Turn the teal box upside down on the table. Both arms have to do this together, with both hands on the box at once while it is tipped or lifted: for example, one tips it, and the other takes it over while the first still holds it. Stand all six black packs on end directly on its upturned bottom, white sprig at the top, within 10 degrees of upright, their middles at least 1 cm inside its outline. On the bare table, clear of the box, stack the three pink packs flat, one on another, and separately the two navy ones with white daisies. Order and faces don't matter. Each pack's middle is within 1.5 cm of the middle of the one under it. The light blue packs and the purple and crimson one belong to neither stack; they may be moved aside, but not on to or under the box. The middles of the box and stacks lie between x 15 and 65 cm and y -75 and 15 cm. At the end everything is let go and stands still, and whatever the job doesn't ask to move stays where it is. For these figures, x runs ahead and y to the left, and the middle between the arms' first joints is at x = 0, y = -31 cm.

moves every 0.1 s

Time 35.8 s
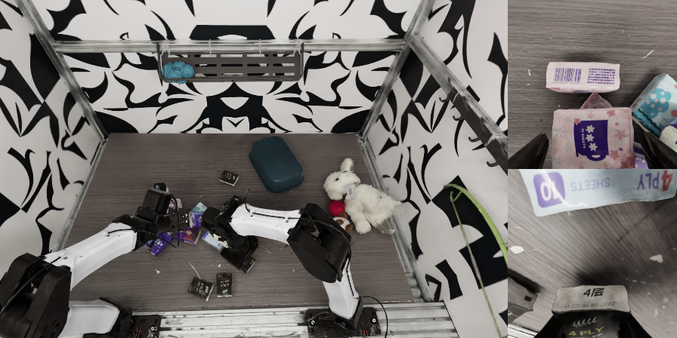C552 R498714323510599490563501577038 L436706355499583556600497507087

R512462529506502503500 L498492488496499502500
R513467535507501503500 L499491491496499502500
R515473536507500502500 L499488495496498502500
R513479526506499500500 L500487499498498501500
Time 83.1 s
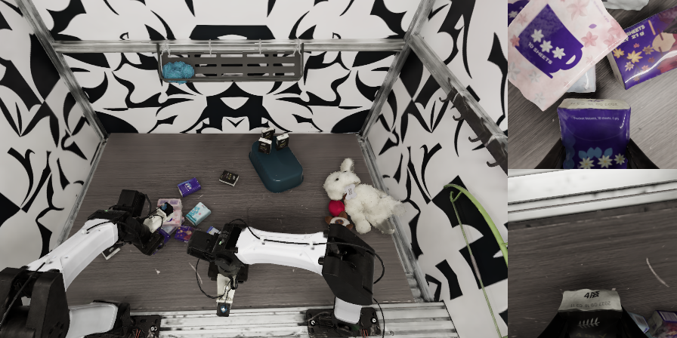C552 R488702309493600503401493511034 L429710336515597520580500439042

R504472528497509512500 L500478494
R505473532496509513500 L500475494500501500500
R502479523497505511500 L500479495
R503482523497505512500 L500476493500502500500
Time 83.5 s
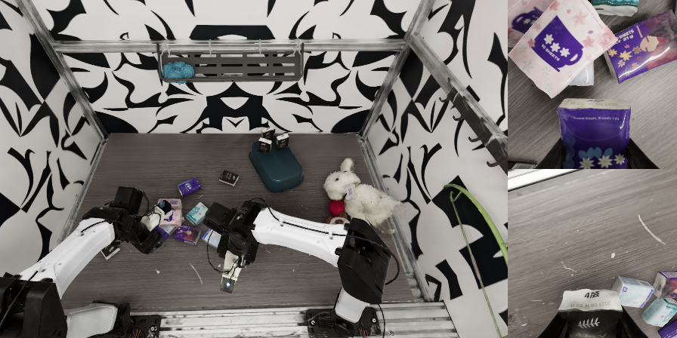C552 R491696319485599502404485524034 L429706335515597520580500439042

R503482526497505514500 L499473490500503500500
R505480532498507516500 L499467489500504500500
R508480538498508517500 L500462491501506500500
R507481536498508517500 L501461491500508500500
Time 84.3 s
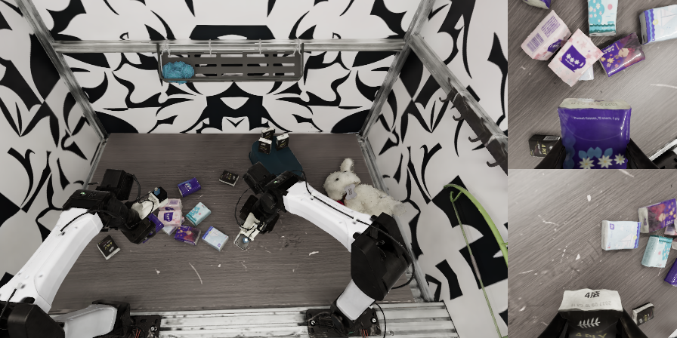C552 R501690340464593503419467548034 L429687336515596522575503434042

R503482535500507518500 L508475510497509499500
R503482537501508519500 L511479515497510499500
R501484534501507518500 L511482516497509498500
R502484538501508519500 L513486520498509498500
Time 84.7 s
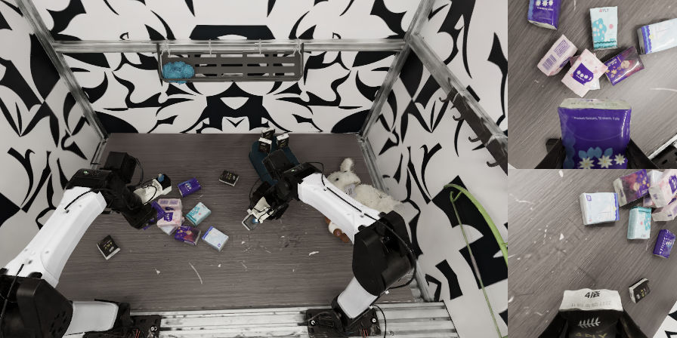C552 R506687352453588507431458559034 L430681343516597519570503429042

R502486540500509520500 L514490522498510498500
R500488535499508517500 L514492519499509498500
R502487538499510518500 L514496521499509498500
R502484541500512520500 L514498522499510497500
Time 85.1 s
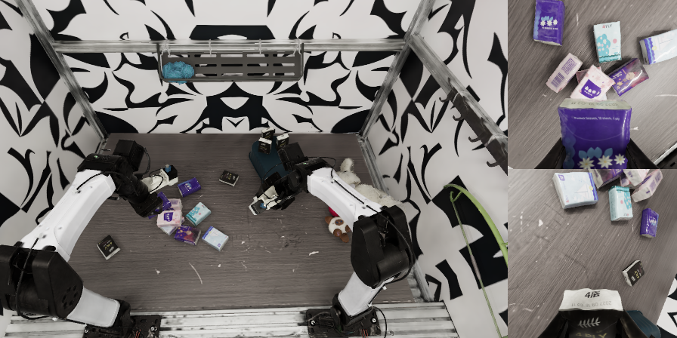C552 R511687361443581512444452568034 L433681351517597517566502425042

R499483536501510518500 L512497518500509497500
R502483541501511519500 L513500519500509497500
R503483543500512521500 L514501520501510497500
R500484536501509518500 L513499518501509497500
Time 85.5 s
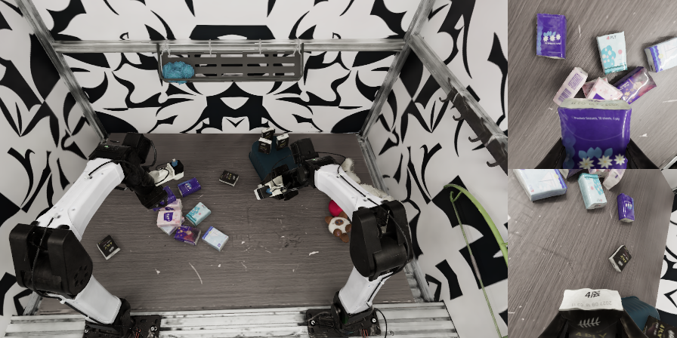C552 R515685372433572519464447577034 L435683359518597514560500420042

R503482539502511519500 L513501520501510497500
R504480542502513520500 L513502521501510497500
R507482546501515523500 L514504525502511497500
R510485548500517524500 L514507525501512497500
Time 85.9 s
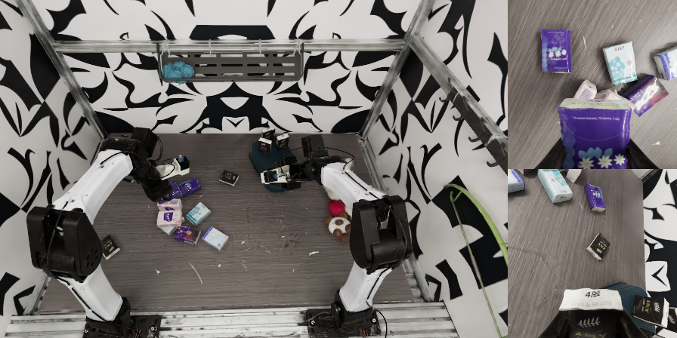C552 R519683384427561530486444581034 L437687366519597512554500416043

R511486546500517524500 L514508524501512497500
R509485544500517524500 L514507524502512497500
R509484543500517525500 L514507522502512497500
R510484543501517525500 L514507521502513497500
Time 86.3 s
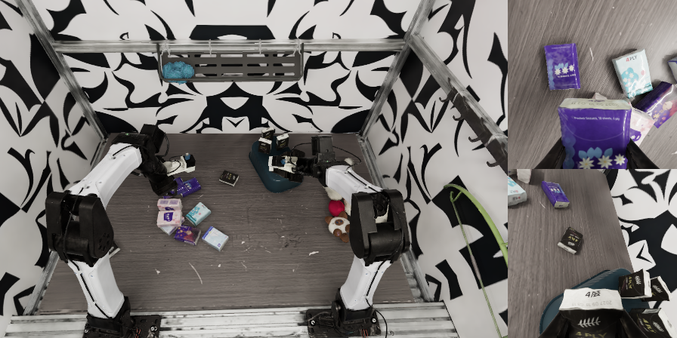C552 R523682395424549543514448584034 L440692374519598511546500411043

R512484541501518524500 L513507520501513497500
R512484540502518524500 L513508519501512497500
R512483539502518524500 L512508517501512497500
R514484539503519523500 L512508516500512497500
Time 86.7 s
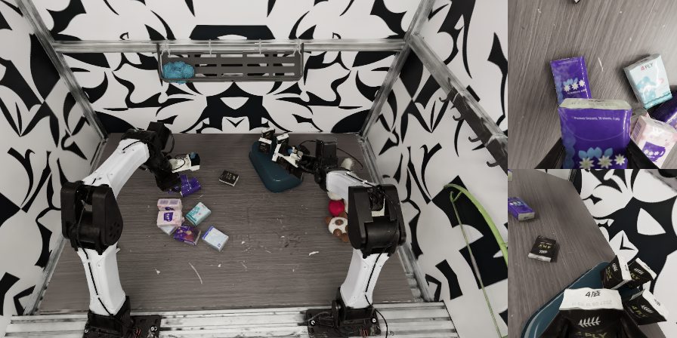C552 R527682405425535556540458581034 L441696381520598509538501408043

R516486538502520522500 L512507515500512496500
R518487537503521522500 L512507514500512496500
R518488536503522522500 L511508510499511497500
R519489535503523522500 L511508510499511497500
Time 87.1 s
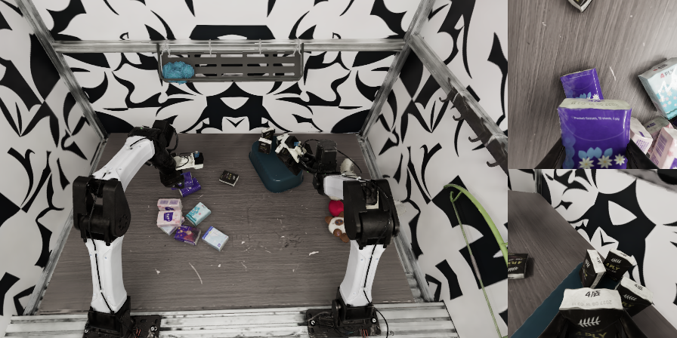C552 R531684413432525569563471572034 L443700387521597509530502405043

R519489533503523522500 L510509509498509497500
R519489532504523522500 L510509508498508497500
R519490530504523522500 L509508506497506497500
R516491527504521521500 L509506504497505497500
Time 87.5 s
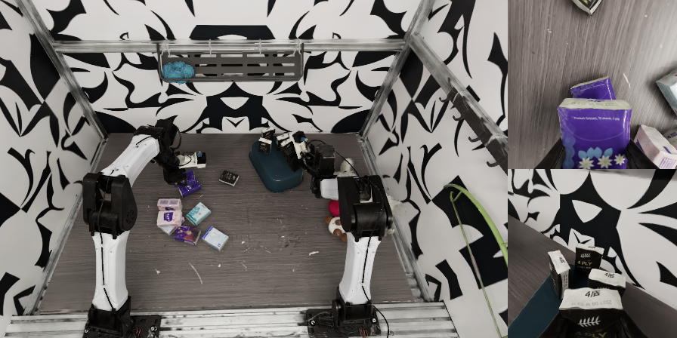C552 R537686421445517582582488557034 L444704392522597509525503403043

R510489521505516517500 L508503501497504497500
R505489516506513514500 L508502497497504497500
R503489514507511512500 L507501495497503497500
R501489511507509509500 L507500495497503497500
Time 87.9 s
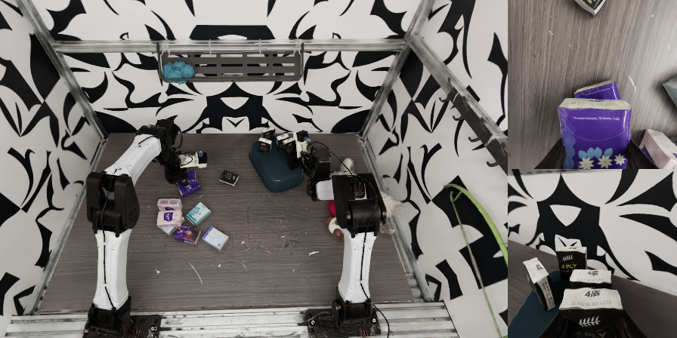C552 R539688424454513588588499547034 L444706394522597509524503403043

R499492508507506506500 L507501495497503497500
R498492506508504504500 L506503495497503497500
R497494505508503503500 L506503495498503497500
R496497503507502502500 L506504494497503497500
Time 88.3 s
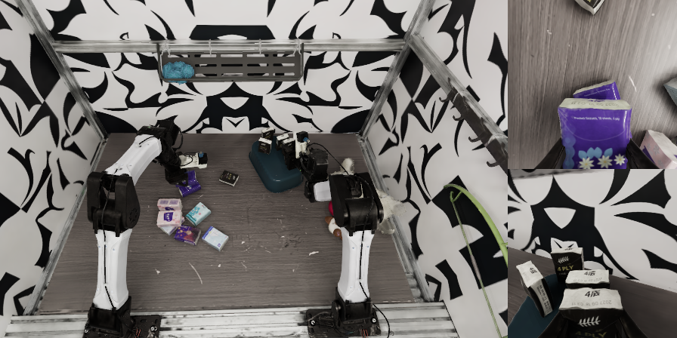C552 R538689425458511590591502542034 L444706393522597508524503403043

R496497503507501501500 L506504494497502497500
R497494502507501501500 L506504493497502497500
R497492503507501501500 L506504493497502497500
R498491503506501501500 L506504493497502497500
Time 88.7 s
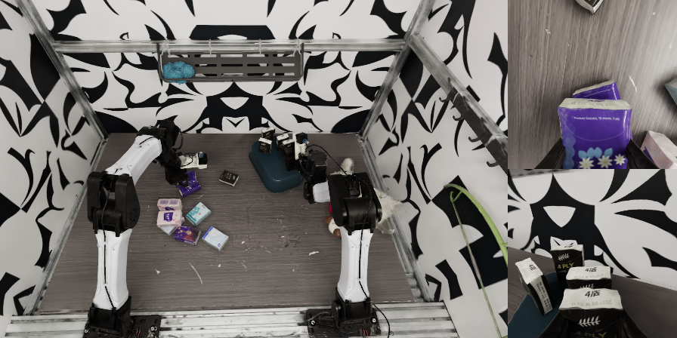C552 R538690425458511590591502542034 L444707393522597508524503403043

R497491503506501501500 L506502494497502497500
R497491503506501501500 L506501494497502497500
R498492503506500501500 L505501494498502497500
R499492502505500501500 L504502495498502498500
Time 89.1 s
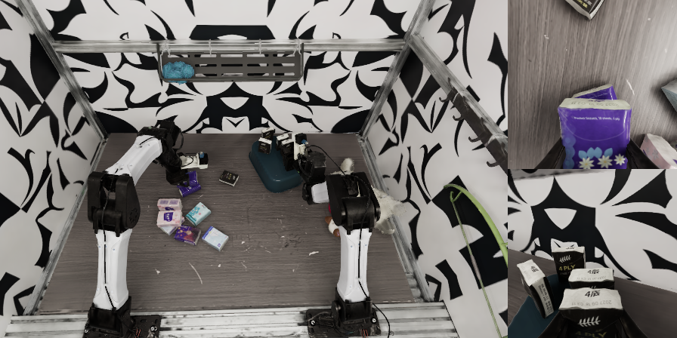C552 R537690425458509590591502542034 L445707393524597508523502403043

R500492502504500500500 L502502495
R501492502 L500500497
R501494502
R500496502
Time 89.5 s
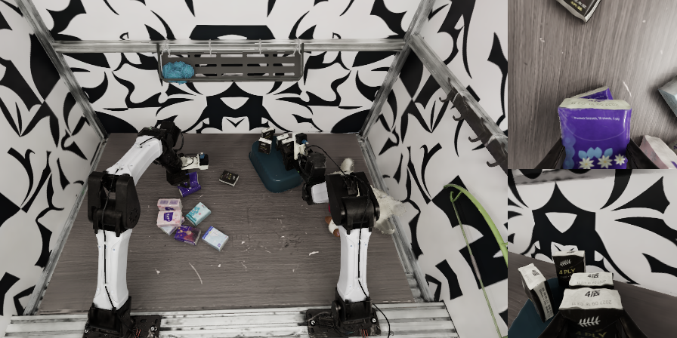C552 R537689425458506591591501542034 L446707392525597506522501402043

R500497502
hold
hold
hold
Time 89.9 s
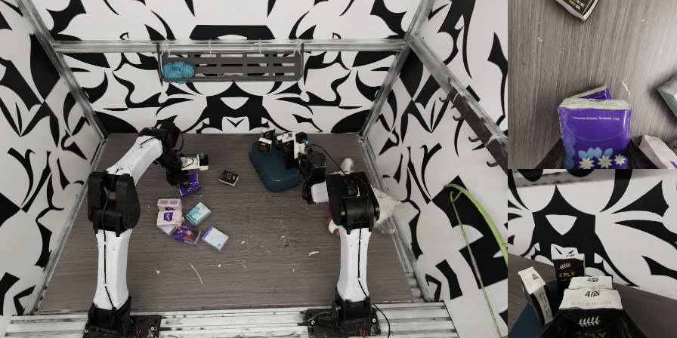C552 R537688426458505591591501542034 L446708392525597506522500402043

hold
R500502500 L500501502
R500503501501500500500 L501503503500499499500
R501509501 L501505501
R501514502502499500500 L500508499500499497500
R501512501502499499529 L500508499500499498524
R501506500502499499529 L501502503502499498524
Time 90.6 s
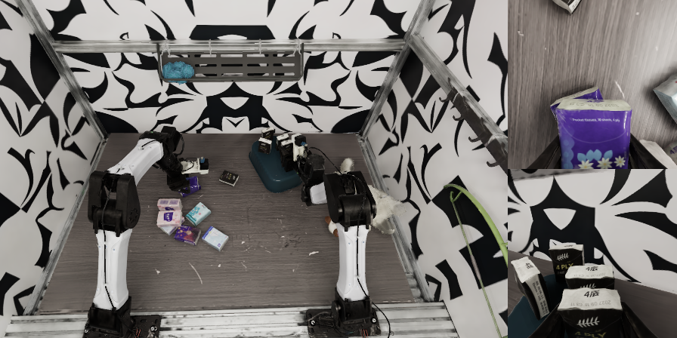C552 R537693426458506591591501542053 L446711389526597502521496402058

R501497500502500500517 L502495507504500498515
R501495500 L501494507504500498500
R501497500 L501494506503500499500
R501497500 L500494506503500499500
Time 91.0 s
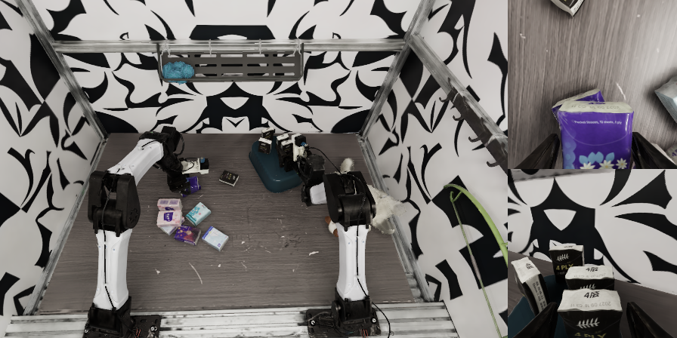C552 R537692426458504591591500542062 L447711390526596503521497402066

R502495495 L499490503503499499500
R504494491 L497486501503498500500
R506491485500500499500 L495479498502497500500
R508488479 L493471496501497500500
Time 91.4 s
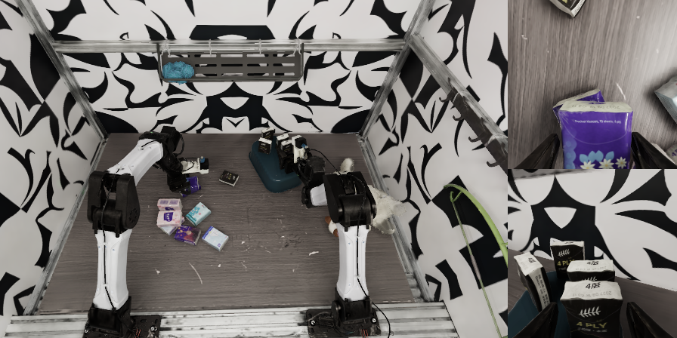C552 R538693425458505591591501542062 L447711390527596503521498402066

R509479477501501499500 L492465497501496501500
R509474477 L491462497501495501500
R503476475500499497500 L490460496500492502500
R499480473497498496500 L489459493499489503500
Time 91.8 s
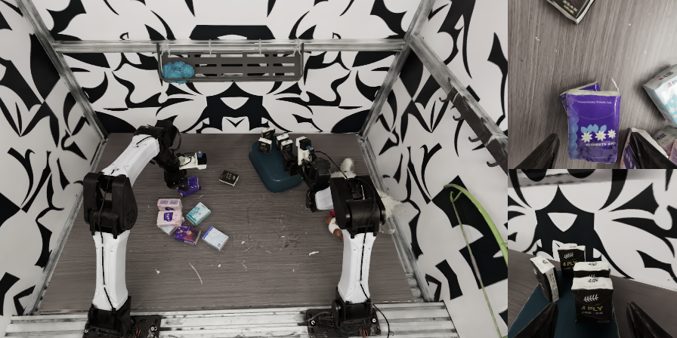C552 R540688419460505591591500540062 L446704389527596504523498403066

R485483473493494493500 L487460488497484505500
R472487473490491492500 L485462484495480506500
R470494477489490492500 L485467484495481506500
R460506477486487491500 L484469483495479507500
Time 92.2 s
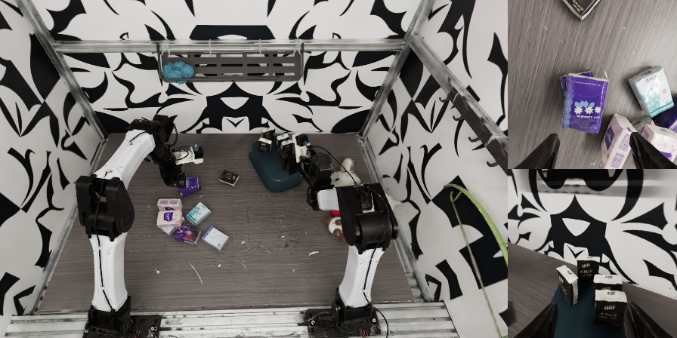C552 R535679412454511588588495546062 L444695386524597503538494408066

R457516480484486490500 L484470481494477508500
R463516484486488491500 L485473482495480508500
R462514486488487491500 L485473480495478508508
R462515486488486490500 L485474478495477508508
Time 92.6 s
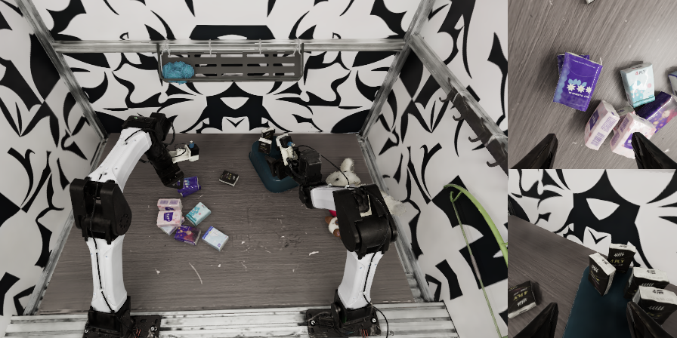C552 R524683409447524581583494556062 L441691382519598501553490416069

R470511488491489492500 L487478481496481507500
R467516488490488491500 L485483478494479508500
R466525487488487490500 L484489474492477509500
R462530487487485489500 L482498473490473510508
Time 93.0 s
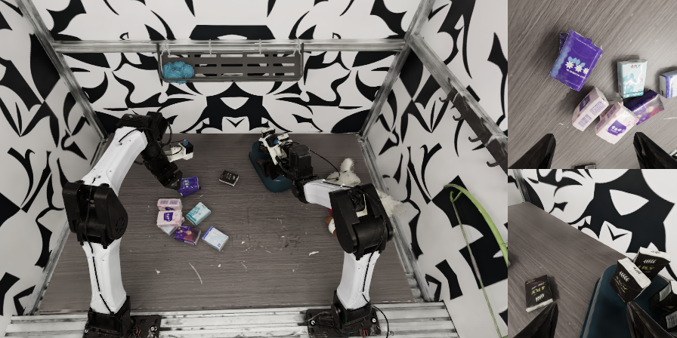C552 R515684407441533574576491565062 L439686377515599499568489428073

R461537486485484488500 L482501473490472511508
R464543484484484487500 L483507479491471511509
R467543484483484487500 L484512483492471511505
R470540484484484488500 L486515489492471511500
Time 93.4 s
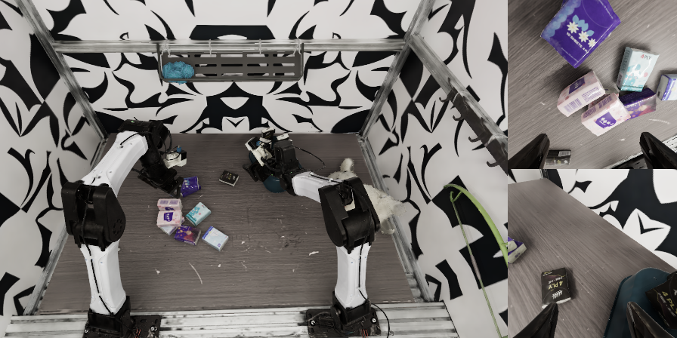C552 R502692406435547560563490577062 L435691369508599489587487452085

R472538483484485489500 L487516495493471511500
R474538481484485489500 L489516502494470511500
R475537480484485489500 L491521503492471511500
R483530481487488492500 L491520503493478510500
